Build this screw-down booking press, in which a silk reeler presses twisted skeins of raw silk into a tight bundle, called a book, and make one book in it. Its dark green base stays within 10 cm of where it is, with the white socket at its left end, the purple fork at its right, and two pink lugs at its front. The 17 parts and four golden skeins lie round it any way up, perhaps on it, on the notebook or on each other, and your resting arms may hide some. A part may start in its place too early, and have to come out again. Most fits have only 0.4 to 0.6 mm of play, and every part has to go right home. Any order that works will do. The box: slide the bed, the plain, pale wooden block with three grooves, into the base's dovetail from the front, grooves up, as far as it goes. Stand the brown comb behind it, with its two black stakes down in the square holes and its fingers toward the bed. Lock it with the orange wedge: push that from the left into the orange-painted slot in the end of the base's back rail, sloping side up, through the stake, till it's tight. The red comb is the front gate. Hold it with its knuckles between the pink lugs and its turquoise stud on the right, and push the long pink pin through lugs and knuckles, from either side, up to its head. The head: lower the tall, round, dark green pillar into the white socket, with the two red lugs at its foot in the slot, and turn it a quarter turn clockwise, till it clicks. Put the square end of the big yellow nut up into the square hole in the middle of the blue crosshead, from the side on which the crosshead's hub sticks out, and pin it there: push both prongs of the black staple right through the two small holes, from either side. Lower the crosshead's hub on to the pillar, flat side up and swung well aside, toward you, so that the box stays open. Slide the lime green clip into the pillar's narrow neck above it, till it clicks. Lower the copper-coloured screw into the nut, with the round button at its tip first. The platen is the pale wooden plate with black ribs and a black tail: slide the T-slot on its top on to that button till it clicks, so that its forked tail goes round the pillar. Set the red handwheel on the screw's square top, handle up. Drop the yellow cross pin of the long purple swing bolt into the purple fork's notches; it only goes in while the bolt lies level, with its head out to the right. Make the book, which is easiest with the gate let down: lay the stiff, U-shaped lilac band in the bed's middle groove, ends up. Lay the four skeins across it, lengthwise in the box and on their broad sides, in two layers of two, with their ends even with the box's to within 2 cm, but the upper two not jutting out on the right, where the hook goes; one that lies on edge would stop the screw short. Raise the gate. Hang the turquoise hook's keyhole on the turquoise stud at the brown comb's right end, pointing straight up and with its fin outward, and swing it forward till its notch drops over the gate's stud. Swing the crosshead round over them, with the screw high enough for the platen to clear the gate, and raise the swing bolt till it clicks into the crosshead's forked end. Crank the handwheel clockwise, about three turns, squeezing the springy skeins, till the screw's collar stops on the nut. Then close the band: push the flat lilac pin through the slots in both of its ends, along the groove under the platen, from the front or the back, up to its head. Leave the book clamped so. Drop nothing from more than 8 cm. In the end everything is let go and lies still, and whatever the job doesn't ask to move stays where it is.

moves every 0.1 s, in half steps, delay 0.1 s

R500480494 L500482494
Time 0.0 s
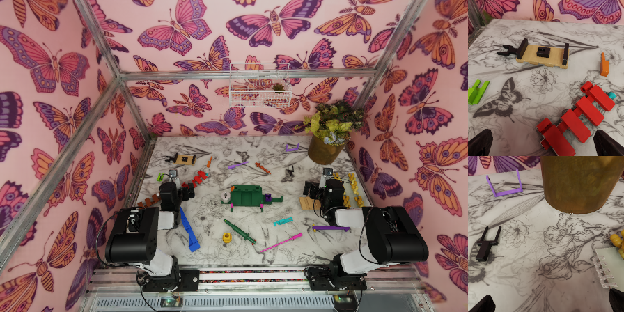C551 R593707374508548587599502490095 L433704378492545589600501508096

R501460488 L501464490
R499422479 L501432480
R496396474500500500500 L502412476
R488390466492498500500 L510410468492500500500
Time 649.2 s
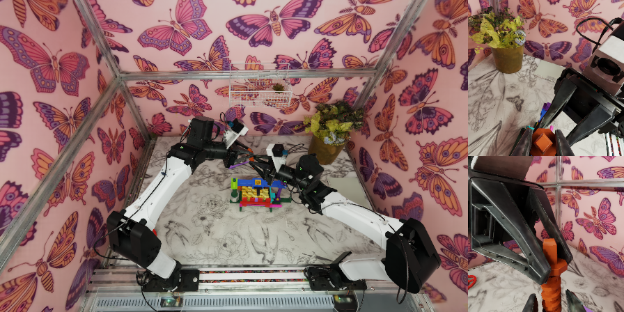C551 R516645359412498547547498588023 L515636363591536518525484404023

R554518458 L540578512515504529490
R542532457491512496500 L535582515517504529490
R534548455485524492500 L531584516518502527490
R528550464484526492500 L523574514515502522490
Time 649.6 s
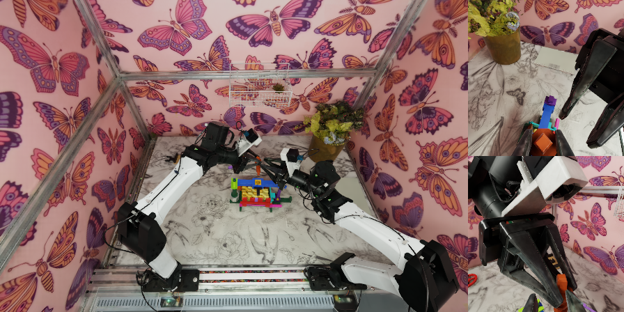C551 R524643353414496550551497586023 L522647363587546517522494403023

R523554469484534492500 L514574512510500517490
R524564477482544489500 L502568515508500510490
R525590475478552488500 L500548515507500504490
R531600477480558489500 L503528513506500501490
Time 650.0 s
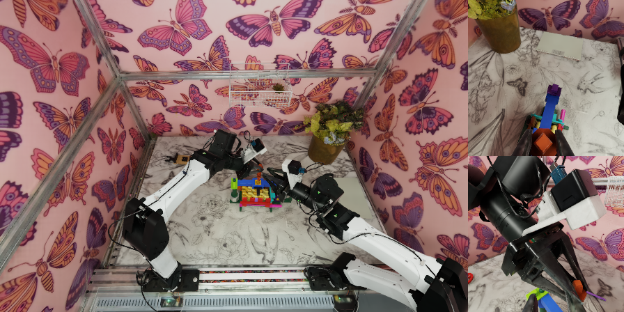C551 R525647345421500561561499579023 L524658362583553517522498402023

R538608487482562489500 L505508514506500500490
R544612491484562490500 L503504513506500500490
R544588499489554493500 L501508511
R543570501495548497500 L502508509
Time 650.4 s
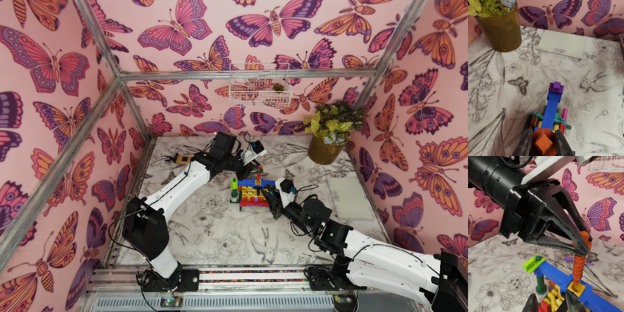C551 R526664338437512577578500563023 L524659363583553518522500402023

R538556504496542499500 L502510509
R532554498498536500500 L500510506
R528550497498530500500 L499508504
R526540496500526502500
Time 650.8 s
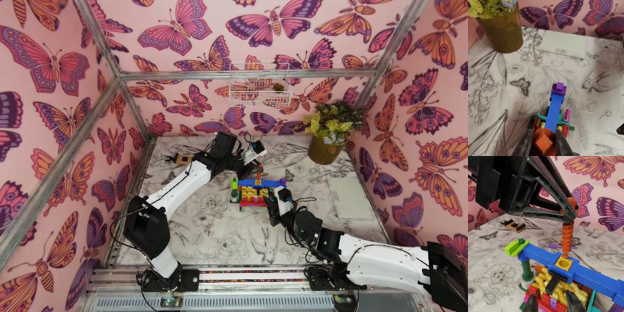C551 R528671337450515585586499551023 L525660364583553519522501402023

R523532498500522502500
R521528497500518502500
R519528497498516501500
R518530494498514500500
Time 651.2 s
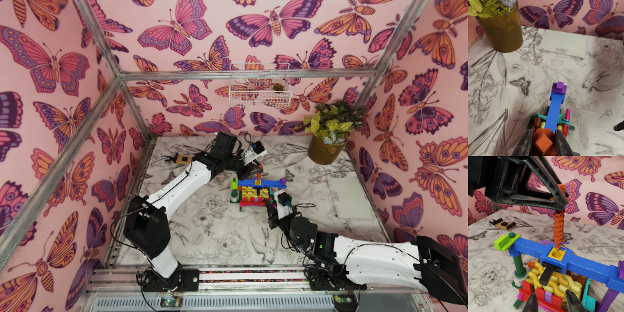C551 R530674337457514589590500544023 L525660364583553519522501402023

R516532494498512500500
R515534491499512498500
R514530493499510498500
R514524495498508500500
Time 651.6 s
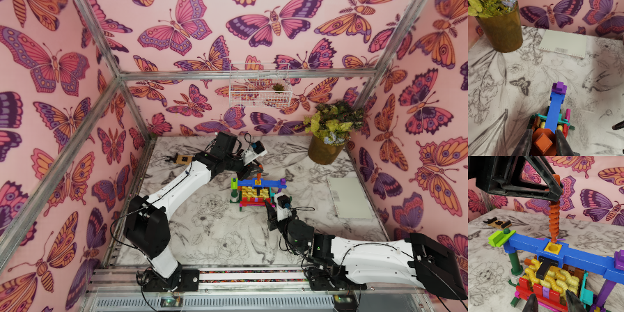C551 R530676336460515590592500540023 L525660364583553519522501402023

R515518498498506500500
R513518497
R513518497
R511518497
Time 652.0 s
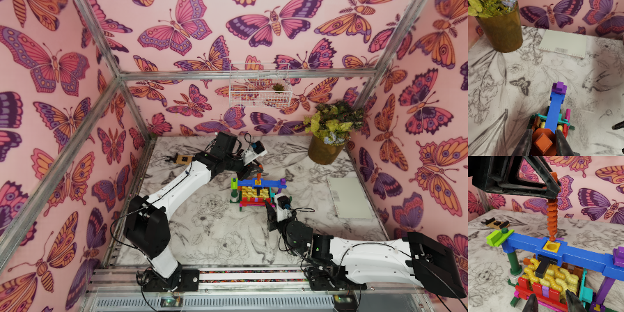C551 R530677336462515591592501539023 L525660364583553519522501402023

R509514496
R505508497
R502502499
hold
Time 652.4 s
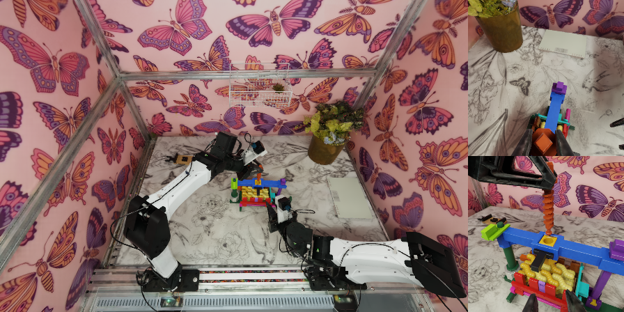C551 R531679335463516591593500538023 L525660364583553519522501402023

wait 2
L501504496501500502508
L502510492503500505500
L502512492505498505500
L501512494505500505500
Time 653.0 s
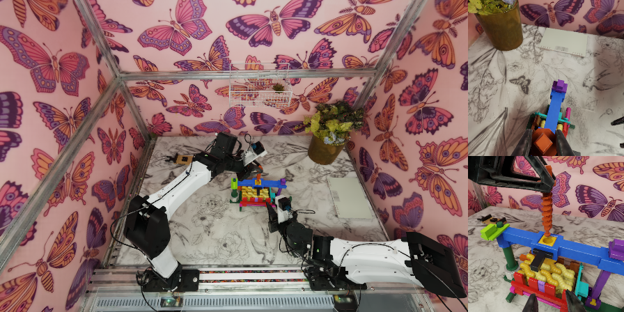C551 R531679335463516592593500538023 L524662364582554519522501402024

L503508497506500501500
L502496500506500500500
L502500500506500500500
L502500499507500498500
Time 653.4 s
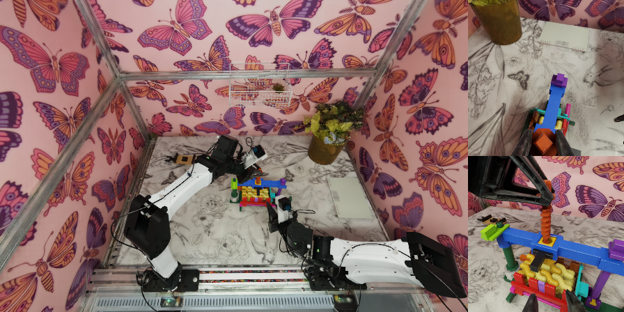C551 R531679335463516592593500538023 L524665363581556519522501403024

L502500499507502498500
L502500499506502500500
L502496500507502498500
L502500500507500498500
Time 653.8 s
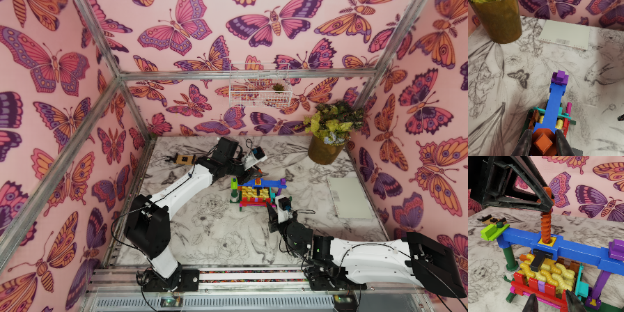C551 R531679335463516592593500538023 L524667363581556519522501403024

L502504500
L502504500
L500504500
L498508500
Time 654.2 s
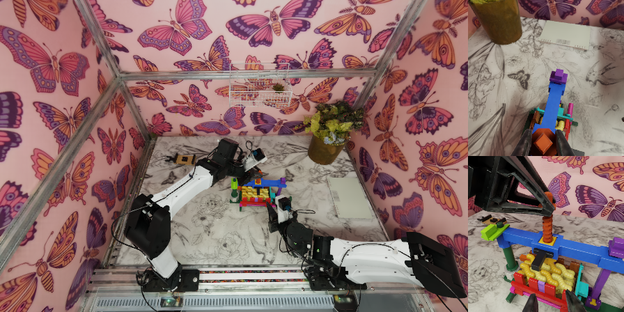C551 R531679335463516592593500538023 L525669363581555520522502402024

L498508500
L498508500
L498510501
L498510501
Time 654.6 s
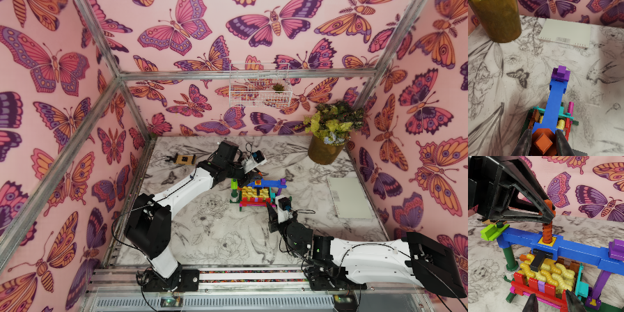C551 R531679335463516592593500538023 L525671363581555520522503402024

L498510501
L498512501
L500514502
L500514502
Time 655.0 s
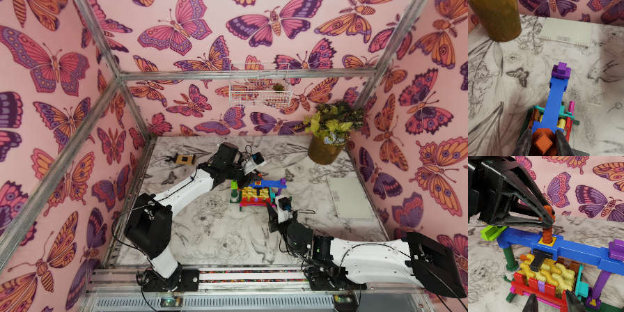C551 R531679335463516592593500538023 L525673363581555520522503403024

L500516502
L497520503
L499520504
L499522504
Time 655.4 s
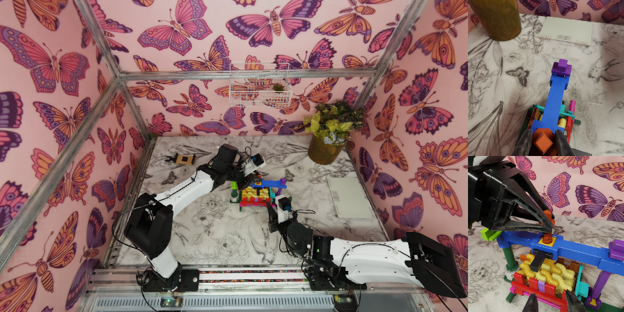C551 R531679335463516592593500538023 L525675363582554520522504403024

L500524502
L499526504
L500524502
L500500500500500500500
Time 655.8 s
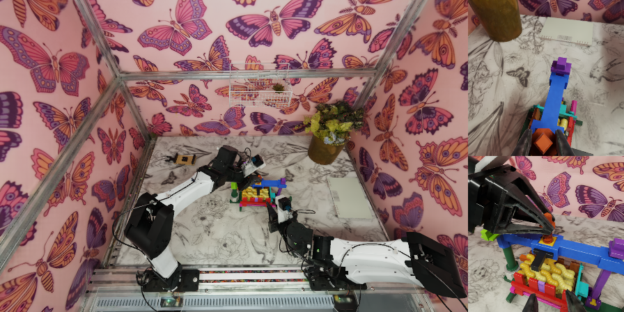C551 R531679335463516592593500538023 L525675363582553521522505403024

hold
hold
hold
L500502500500500500514
L500502500500500500513
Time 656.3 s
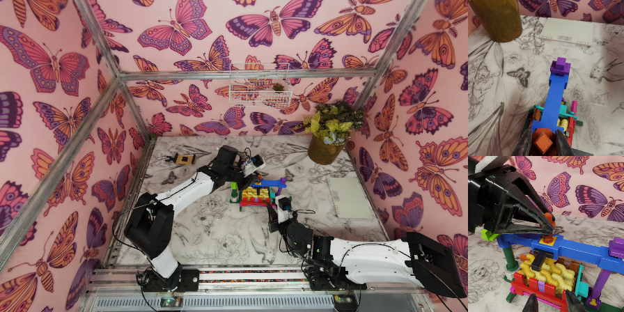C551 R531679335463516592593500538023 L525675363582553521522505403026

L500502500500500500508
hold
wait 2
R512500501500492498500 L483490496
R527500501499484498500 L467480492
